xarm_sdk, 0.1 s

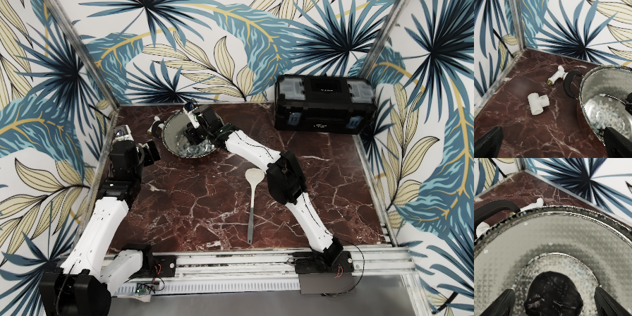R 488 155 143, 60 55 -59, 68 -74 0, 73. L 346 321 232, 87 21 -44, 27 -96 8, 93. Camera -125 -4 930, 51 -1 -86, -2 -100 0
right.set_servo_cartesian([488.4, 155.4, 142.7, 179.8, -54.1, 42.8])
right.set_gripper_position(671)
left.set_servo_cartesian([345.9, 320.8, 232.0, 170.2, -63.6, 24.2])
left.set_gripper_position(850)

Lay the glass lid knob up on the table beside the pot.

right.set_servo_cartesian([494.1, 159.5, 146.6, 179.8, -56.3, 42.7])
right.set_gripper_position(665)
